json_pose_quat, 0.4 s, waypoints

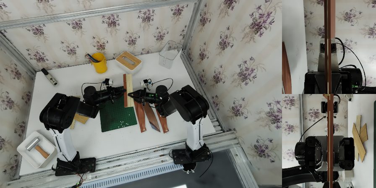R 332 -3 141, 25 97 -1, -2 -1 -100, 2. L 361 29 142, 26 -97 -1, 2 -1 100, 5. Camera -96 -36 877, 50 -3 -86, -9 -100 -1
{"right": {"position": [0.332, -0.003, 0.141], "rotation": [0.697, -0.706, 0.096, -0.083], "gripper": 0.002}, "left": {"position": [0.361, 0.029, 0.142], "rotation": [0.698, 0.704, 0.098, 0.086], "gripper": 0.005}}

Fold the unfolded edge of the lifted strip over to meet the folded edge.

{"right": {"position": [0.332, -0.011, 0.142], "gripper": 0.026}, "left": {"position": [0.362, 0.029, 0.141], "rotation": [0.698, 0.704, 0.103, 0.084], "gripper": 0.000}}
